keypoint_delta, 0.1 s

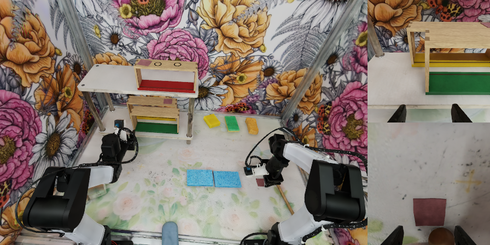R 397 755 382, 1 100 0, 1 0 100, 57. L -235 639 547, 6 21 98, 100 0 -6, 50. Camera 790, 3 72 69, 100 -4 0

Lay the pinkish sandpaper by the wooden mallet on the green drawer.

R498504498500498499498501490 L500500500504500500496500500
